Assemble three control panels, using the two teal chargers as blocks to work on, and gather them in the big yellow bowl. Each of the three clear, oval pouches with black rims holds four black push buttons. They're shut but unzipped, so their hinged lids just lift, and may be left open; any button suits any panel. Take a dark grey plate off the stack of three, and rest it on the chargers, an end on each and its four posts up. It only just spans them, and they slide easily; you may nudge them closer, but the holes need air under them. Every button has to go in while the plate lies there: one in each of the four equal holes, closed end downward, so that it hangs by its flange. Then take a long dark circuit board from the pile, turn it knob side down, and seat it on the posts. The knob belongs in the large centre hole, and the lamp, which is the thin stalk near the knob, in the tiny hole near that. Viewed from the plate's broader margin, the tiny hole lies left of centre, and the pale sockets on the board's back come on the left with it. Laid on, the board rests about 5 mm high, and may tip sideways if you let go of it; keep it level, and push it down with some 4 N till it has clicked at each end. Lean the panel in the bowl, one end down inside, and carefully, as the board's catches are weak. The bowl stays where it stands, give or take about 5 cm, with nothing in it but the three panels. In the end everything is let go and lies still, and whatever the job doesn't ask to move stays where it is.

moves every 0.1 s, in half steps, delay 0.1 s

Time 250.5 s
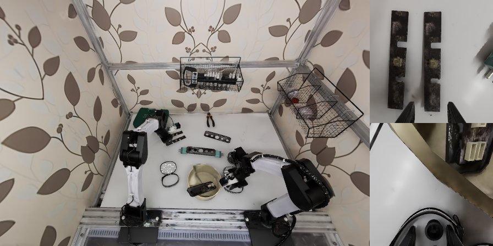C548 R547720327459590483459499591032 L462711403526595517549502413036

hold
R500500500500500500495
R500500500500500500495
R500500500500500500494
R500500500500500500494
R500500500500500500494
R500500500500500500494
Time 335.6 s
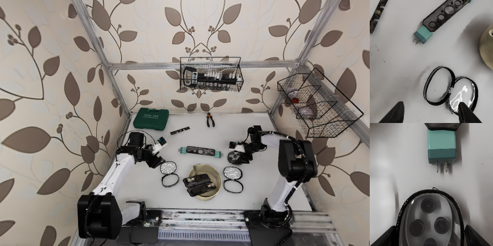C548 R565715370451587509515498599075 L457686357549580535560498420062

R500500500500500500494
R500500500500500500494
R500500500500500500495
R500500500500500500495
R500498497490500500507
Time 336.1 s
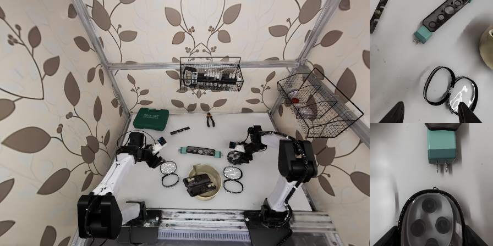C548 R565715370451587509515498599072 L457686357549580535560498420062

R499494494479500502500
R501490496468500503500
R499488494459500505500
R502486491455500507500
R502484487454500506500
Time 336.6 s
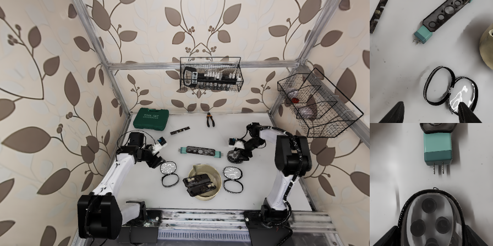C548 R564714373449586495515514598072 L457686357549580535560498420062

R502484484454498506500
R501484481454498506500
R503484482454498506500
R502486484455498507500
R503488480466496505500
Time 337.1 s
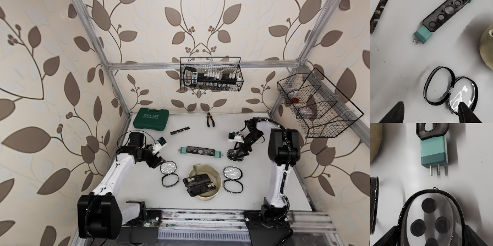C548 R565712375446581478515536592072 L457686357549580535560498420062

R501490476476496502500
R502492474484496501500
R502494477487496501500
R501496481490494500500
R502496484493494500500
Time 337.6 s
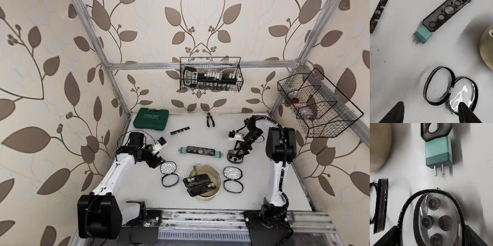C548 R565711373444577470515545588072 L457686357549580535560498420062

R502496487494496498500
R503496490
R502498494
hold
hold
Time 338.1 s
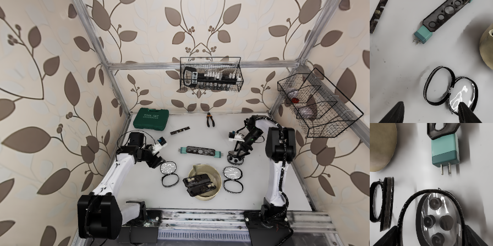C548 R565711372444576467514548587072 L457686357549580535560498420062

hold
hold
hold
hold
hold
R500500503502500501522
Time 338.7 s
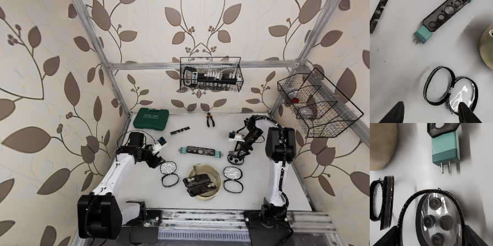C548 R565711371445577466514548587072 L457686357549580535560498420062

R500500503502500501522
R500500503502500501513
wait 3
R500488507510500500500
R499476514521500498500
R499460522536500494500
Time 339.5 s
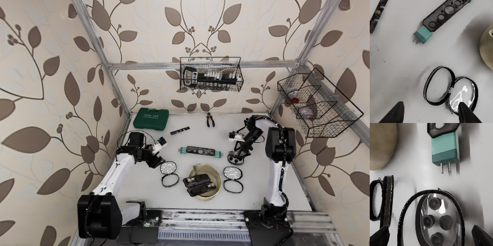C548 R565711372445577467513547587093 L457686357549580535560498420062

R503442527549500491500
R505436526556504484500
R508442523559508481500
R508458516554510478500
R509466519555514476500
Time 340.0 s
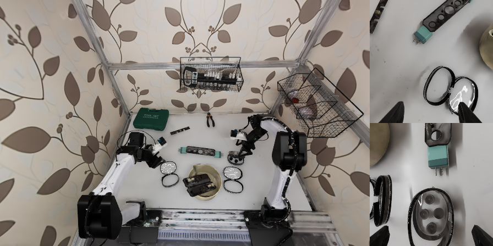C548 R566702373450586489516522596093 L457686357549580535560498420062

R511470523555516476500
R509468524556516474500
R510466527559516474500
R510466527561516475500
R509472522561518475500
